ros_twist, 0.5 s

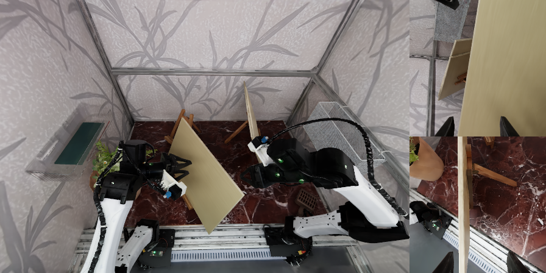R 124 -72 362, 35 54 -77, 45 -81 -37, 49. L 158 140 351, 31 -88 -36, -36 24 -90, 41. Camera -144 94 876, 65 -3 -76, -2 -100 2

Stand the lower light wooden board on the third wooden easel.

right_twist: {linear: {x: 0.075, y: -0.086, z: 0.015}, angular: {x: -0.33, y: -0.41, z: -0.34}}
right_gripper: {position: 0.050}
left_twist: {linear: {x: 0.000, y: 0.000, z: 0.000}, angular: {x: 0.00, y: 0.00, z: 0.00}}
left_gripper: {position: 0.040}
